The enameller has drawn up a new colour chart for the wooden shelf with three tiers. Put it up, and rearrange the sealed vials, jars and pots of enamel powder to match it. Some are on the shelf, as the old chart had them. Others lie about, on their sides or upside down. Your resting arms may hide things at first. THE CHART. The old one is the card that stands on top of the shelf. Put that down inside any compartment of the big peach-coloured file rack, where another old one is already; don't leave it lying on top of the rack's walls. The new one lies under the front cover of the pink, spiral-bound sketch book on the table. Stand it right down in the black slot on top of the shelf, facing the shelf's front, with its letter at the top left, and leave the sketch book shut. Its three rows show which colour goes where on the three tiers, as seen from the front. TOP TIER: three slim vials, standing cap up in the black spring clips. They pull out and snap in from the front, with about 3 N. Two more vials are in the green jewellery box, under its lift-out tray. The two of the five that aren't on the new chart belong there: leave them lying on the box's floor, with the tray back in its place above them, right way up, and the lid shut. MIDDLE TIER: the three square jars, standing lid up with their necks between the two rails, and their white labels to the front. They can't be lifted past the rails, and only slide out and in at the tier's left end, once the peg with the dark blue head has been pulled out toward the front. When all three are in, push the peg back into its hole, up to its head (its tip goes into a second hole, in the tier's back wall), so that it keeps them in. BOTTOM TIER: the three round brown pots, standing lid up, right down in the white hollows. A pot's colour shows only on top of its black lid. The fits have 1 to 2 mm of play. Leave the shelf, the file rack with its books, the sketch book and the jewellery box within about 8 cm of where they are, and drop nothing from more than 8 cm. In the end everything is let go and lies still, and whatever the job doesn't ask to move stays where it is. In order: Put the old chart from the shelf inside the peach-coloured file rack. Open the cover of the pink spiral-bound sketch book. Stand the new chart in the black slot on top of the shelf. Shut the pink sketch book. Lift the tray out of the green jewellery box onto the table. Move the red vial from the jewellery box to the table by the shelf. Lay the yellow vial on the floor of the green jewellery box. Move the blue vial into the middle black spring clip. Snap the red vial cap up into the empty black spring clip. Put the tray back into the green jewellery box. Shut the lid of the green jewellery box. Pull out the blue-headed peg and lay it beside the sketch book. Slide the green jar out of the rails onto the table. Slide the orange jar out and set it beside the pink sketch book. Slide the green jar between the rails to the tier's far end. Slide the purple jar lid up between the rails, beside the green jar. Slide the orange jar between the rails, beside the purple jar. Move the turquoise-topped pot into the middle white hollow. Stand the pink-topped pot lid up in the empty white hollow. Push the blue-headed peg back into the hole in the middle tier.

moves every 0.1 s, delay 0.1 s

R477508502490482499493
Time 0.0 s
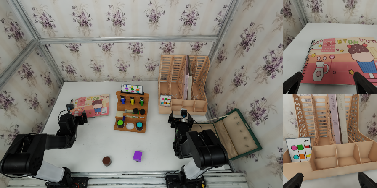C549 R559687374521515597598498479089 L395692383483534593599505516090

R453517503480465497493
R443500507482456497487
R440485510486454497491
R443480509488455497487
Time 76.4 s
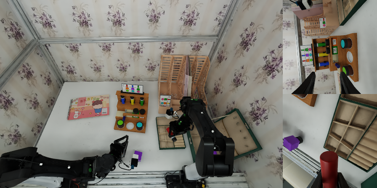C549 R532688336460589480581545538021 L487680324557523579483597484041

R418491515498493527490 L541514478511518512500
R420492513498493526490 L530520497506510509500
R423493511498493525490 L522517510503503505500
R437494507498494519490 L514503512
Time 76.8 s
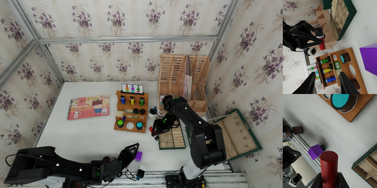C549 R511688338447580471568560543021 L496686319564526572468595494041

R451495506498495515490 L508497510501499497500
R470495507499498511490 L503497505
R483494507500500508490 L502498504
R491494507501501506490 L502499504
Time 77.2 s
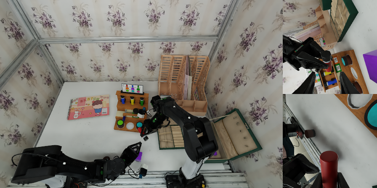C549 R498689338441573465558568544021 L498687321564525573468595496041

R493494506502500506490 L502500504
R493495506502500505490 L501500504
R493495505501500505490 L501500502
R494496505501500504490
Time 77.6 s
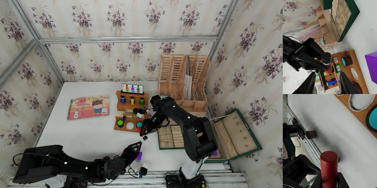C549 R497688338440572465557569545021 L498687322564524573469595495041

R496497503501500503490
R498499501
hold
hold
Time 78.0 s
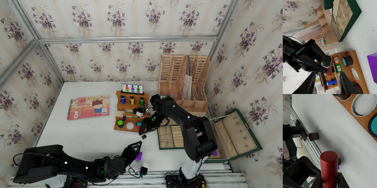C549 R496687340438571466555570545021 L499686322564524573470595495041

hold
hold
L502501509498504500500
L505500519496508500500
L510500528496506499500
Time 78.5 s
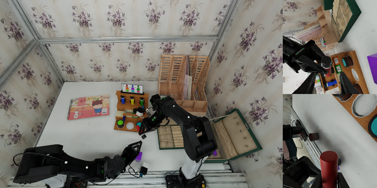C549 R496687340437570466555570545021 L499686324565524572470595495041

L516499528498504498500
L518504518499503500500
L514507513499502501500
R500499497 L508504506
